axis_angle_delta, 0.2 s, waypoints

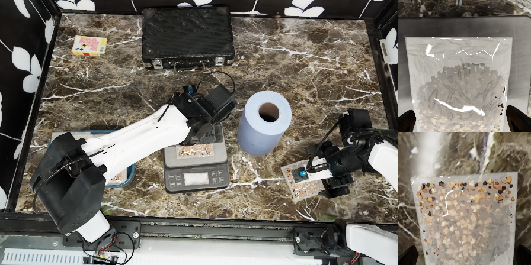R 173 -271 39, -7 20 -98, 96 29 -1, 93. L 266 73 85, 24 4 -97, 13 -99 -1, 94. Camera -1 53 821, 35 0 -94, 3 -100 1

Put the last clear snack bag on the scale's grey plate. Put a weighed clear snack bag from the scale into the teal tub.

right position: 0.6 -0.2 -2.0; rotation: -0.50 -0.26 0.83 4.4; gripper: 9.5
left position: 0.4 0.0 -1.7; rotation: -0.75 -0.48 -0.46 0.8; gripper: 9.5
